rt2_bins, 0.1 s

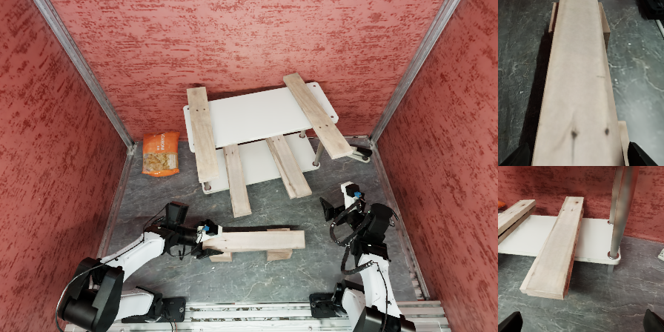R 311 -305 191, 90 35 -27, 36 -93 -1, 92. L 198 91 97, 0 -84 -54, -100 1 -2, 72. Camera -99 -18 1005, 56 0 -83, -3 -100 -2

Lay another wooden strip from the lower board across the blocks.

0 128 128 128 128 128 128 0 128 128 128 128 128 128 0
